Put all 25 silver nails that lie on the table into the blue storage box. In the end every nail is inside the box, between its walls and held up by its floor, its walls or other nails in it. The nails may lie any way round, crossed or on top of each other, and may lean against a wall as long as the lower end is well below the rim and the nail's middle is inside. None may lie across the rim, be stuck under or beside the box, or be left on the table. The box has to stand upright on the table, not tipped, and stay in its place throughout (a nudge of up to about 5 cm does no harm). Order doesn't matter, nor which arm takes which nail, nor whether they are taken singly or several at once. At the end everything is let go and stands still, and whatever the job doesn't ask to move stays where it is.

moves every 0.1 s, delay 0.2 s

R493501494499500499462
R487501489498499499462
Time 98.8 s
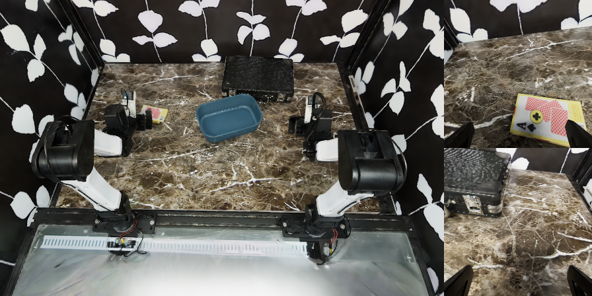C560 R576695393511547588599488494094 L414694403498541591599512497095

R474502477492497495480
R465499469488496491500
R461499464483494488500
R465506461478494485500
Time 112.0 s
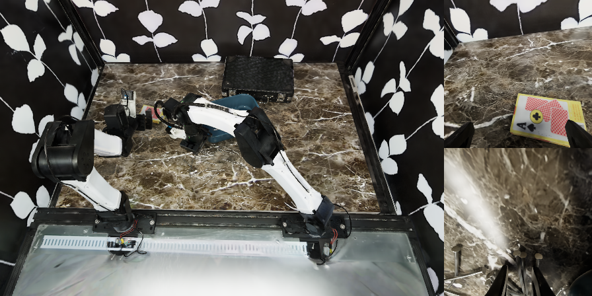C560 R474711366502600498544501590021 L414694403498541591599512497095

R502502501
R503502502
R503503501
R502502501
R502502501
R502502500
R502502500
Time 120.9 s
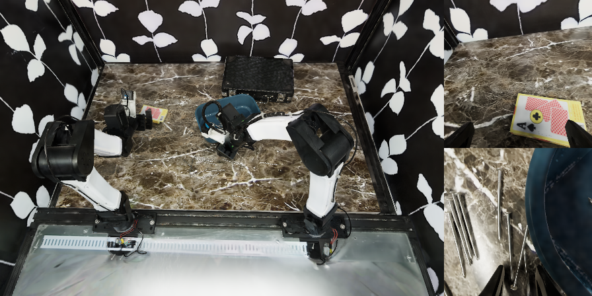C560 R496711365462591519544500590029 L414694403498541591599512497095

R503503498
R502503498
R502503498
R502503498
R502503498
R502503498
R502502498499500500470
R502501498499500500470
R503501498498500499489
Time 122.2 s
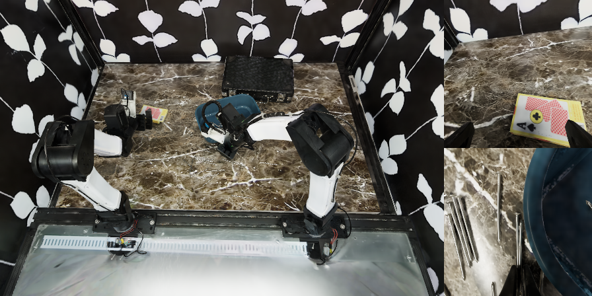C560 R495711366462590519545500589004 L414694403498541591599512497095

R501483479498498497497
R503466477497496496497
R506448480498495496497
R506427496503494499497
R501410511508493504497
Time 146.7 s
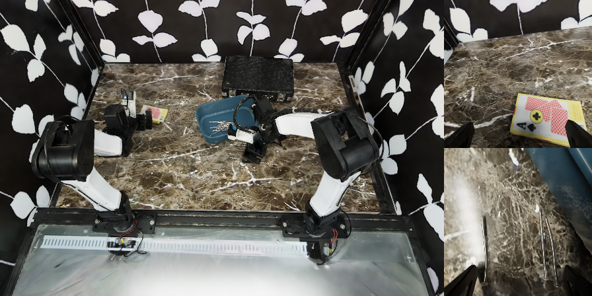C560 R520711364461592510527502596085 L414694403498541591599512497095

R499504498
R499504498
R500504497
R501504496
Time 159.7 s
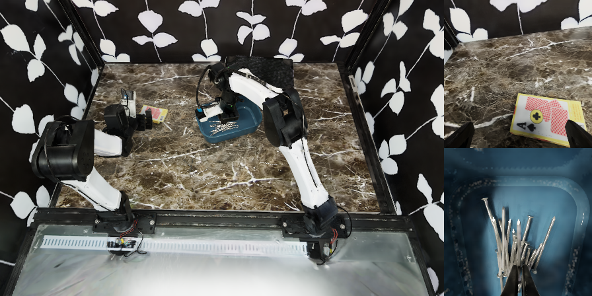C560 R498706395486599499471497596002 L414694403498541591599512497095

hold
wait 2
R500498500500500500540
R500497500500500500540
R500489500502500501540
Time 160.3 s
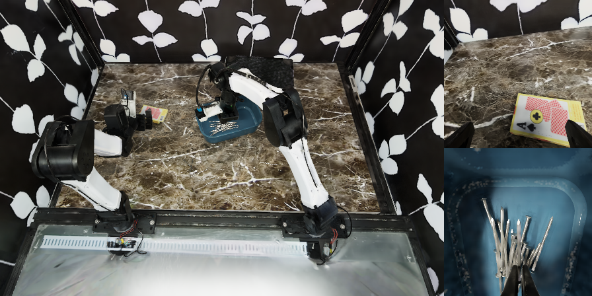C560 R498706395485599499471496596008 L414694403498541591599512497095

R501483499503500502529
R500461498511500507522
R500438497519499512508
R495425484521498512500
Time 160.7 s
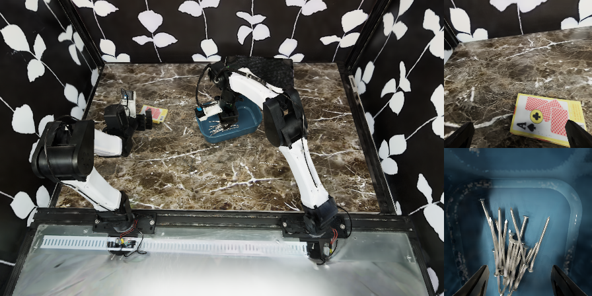C560 R498705395485599501471495596065 L414694403498541591599512497095

R487421478521496512500
R480452458511493504500
R478486439500492494500
R481515423492491485500
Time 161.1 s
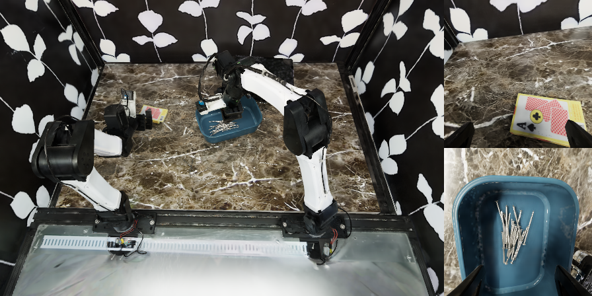C560 R497684390473595517470475592069 L414694403498541591599512497095

R487526414488492480500
R492529411489493478500
R493530412491494478500
R498542426494496480500
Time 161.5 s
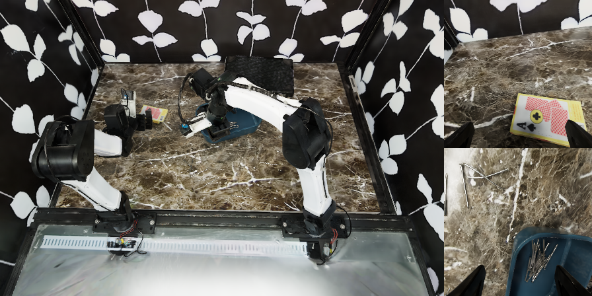C560 R486685366480598508454484587069 L414694403498541591599512497095

R501553441496498482500
R507556466498501485500
R506551485501502491500
R505538498503503495500
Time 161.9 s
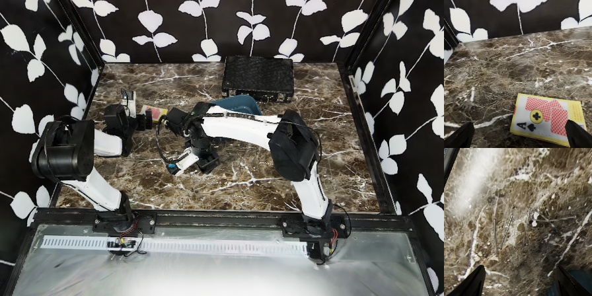C560 R481695341496600498443499582069 L414694403498541591599512497095

R503529503503502498500
R502522504503502498500
R504520503502502498500
R507518502502502497500
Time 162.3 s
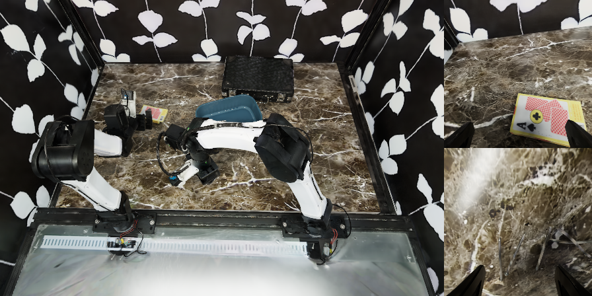C560 R481706339500600498443502582069 L414694403498541591599512497095

R508516501501502496500
R509514500501502496500
R509513500501502496500
R510511500501502496500
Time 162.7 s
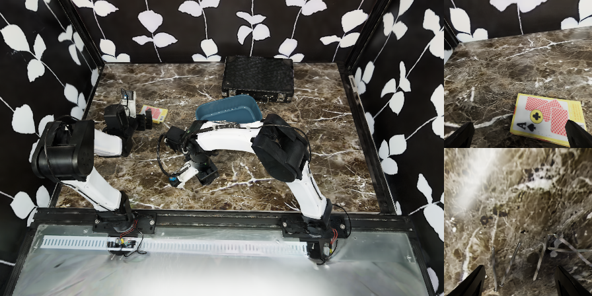C560 R480709339499600499443501582069 L414694403498541591599512497095

R510510500501502496500
R510509500501502496500
R510509500501502495500
R510508500501502495500
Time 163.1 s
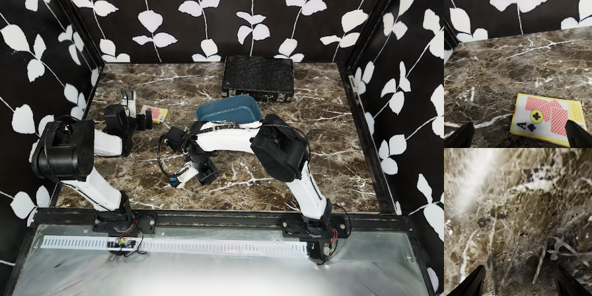C560 R480709339499600499443500582069 L414694403498541591599512497095

R509507500501501496500
R507505499500501497500
R504503500
hold
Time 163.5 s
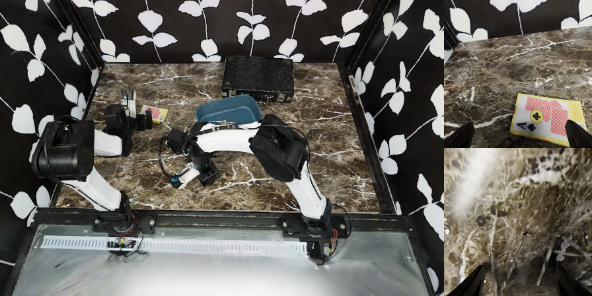C560 R482711339502600500444501583069 L414694403498541591599512497095

hold
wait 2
R501501499500500499460
R501501499500500499460
R501501499500500499460
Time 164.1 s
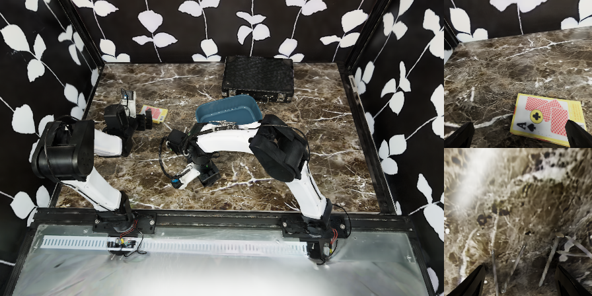C560 R482711340502600500445501583060 L414694403498541591599512497095

R502500498499500499470
R502500498499500499479
R502500498
R502500498
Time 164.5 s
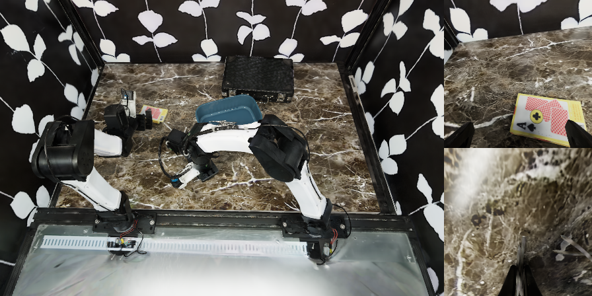C560 R482711340502600501445500584005 L414694403498541591599512497095

R502500498
R502493498
R502485498
R500464499499501501496
R494442502500503504496
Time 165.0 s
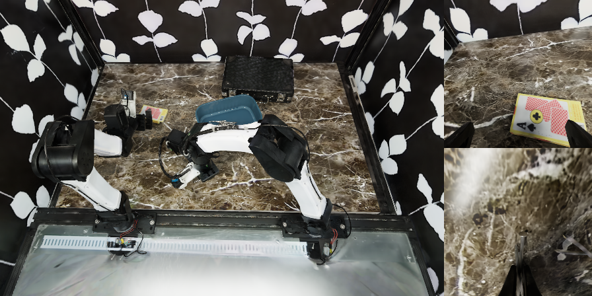C560 R483711340504600500445502584004 L414694403498541591599512497095

R492424518503505512496
R496415529506507518496
R506427551507508521496
R510442570509509521496
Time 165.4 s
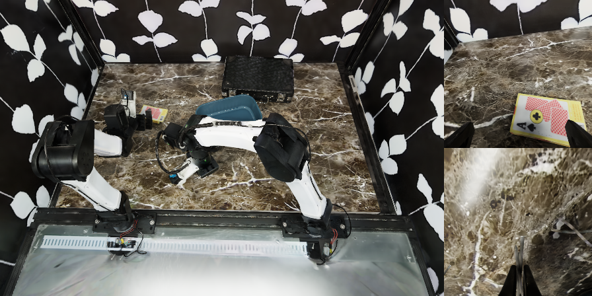C560 R483701341504600498447504585004 L414694403498541591599512497095

R511463584510508520496
R509476590511507519496
R504481592513506520496
R500485594515505521496
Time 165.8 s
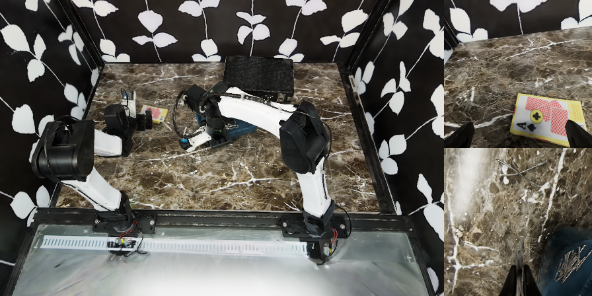C560 R492688361492600503462494592004 L414694403498541591599512497095

R497502584511503515496
R494515573507501510496
R488526551501499505496
R487532532495497501496
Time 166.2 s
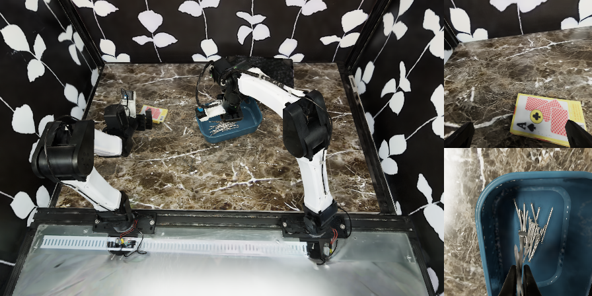C560 R500690388482598511474484595004 L414694403498541591599512497095

R488524516495497500496
R490514509497497501496
R493503505500497503496
R492495507502497504496
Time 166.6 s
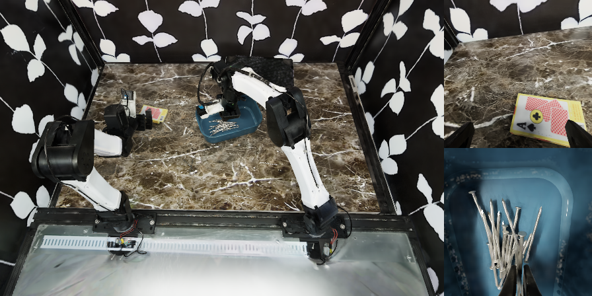C560 R500705397485599503475493597004 L414694403498541591599512497095

R490491510504498505496
R490491510505498505496
R491490509505498505496
R491490510505498505496
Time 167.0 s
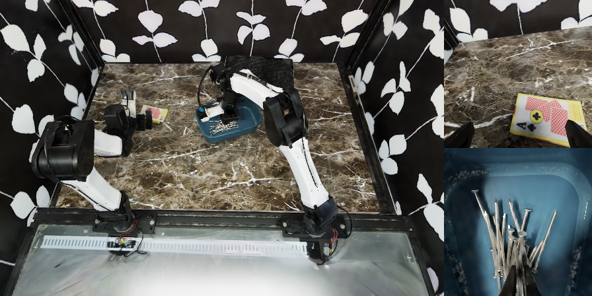C560 R500708396487599500474497596004 L414694403498541591599512497095

R491490510505498505496
R491490510505498505496
R492491509504499504496
R493491508504499504496
R495492506503500503496
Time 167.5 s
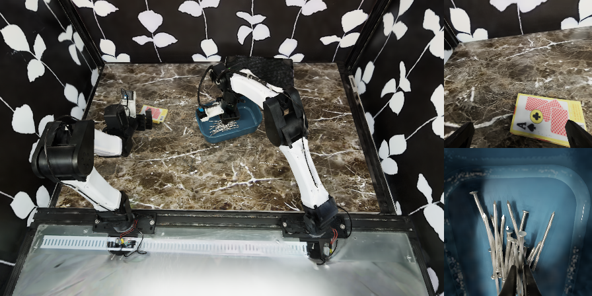C560 R499707396485599500473496596004 L414694403498541591599512497095

R497495504
R499495502
R499496501
R500497500
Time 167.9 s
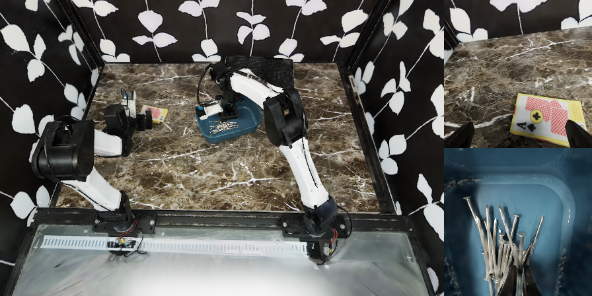C560 R498706398483598503473493596004 L414694403498541591599512497095

R500497500
R500497500
R500497500
R500498500
R500498500
R500498500
R500498500
R501498500
R501498500
R500498500
R500497500500500500521
R500496500500500500521
R500488500501501501515
